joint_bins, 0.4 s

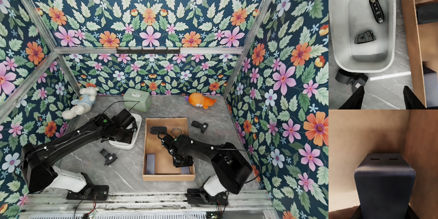R joints 46 83 45 -60 11 43, 149 -196 40, 2 -24 -97, 6 -97 24, 44. L joints -44 80 70 -64 -11 -34, 235 129 164, 32 -5 -94, -14 -99 0, 60. Camera -157 -83 882, 64 1 -77, 3 -100 1

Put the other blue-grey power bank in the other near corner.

129 127 127 128 129 129 153 128 128 128 128 128 128 160
